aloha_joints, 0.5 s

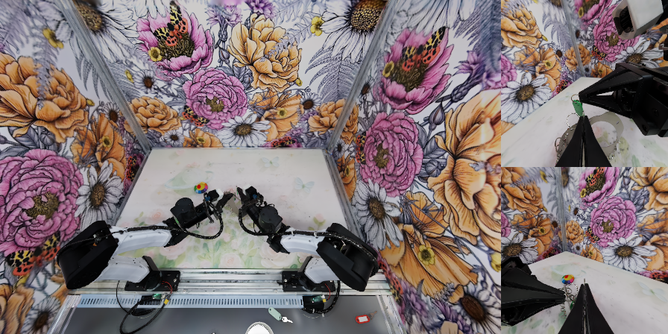R joints 50 77 21 60 14 -1, 277 -36 226, 81 59 9, 59 -81 2, 1. L joints -44 78 25 52 10 13, 262 4 212, 58 -81 -2, -79 -57 -22, 2. Camera -149 -83 875, 65 1 -76, 0 -100 0
[-0.775, 1.359, 0.430, 0.916, 0.175, 0.227, 0.02, 0.866, 1.348, 0.371, 1.052, 0.244, -0.018, 0.02]

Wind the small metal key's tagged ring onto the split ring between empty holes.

[-0.775, 1.359, 0.430, 0.916, 0.175, 0.227, 0.00, 0.907, 1.362, 0.393, 1.045, 0.283, -0.019, 0.00]
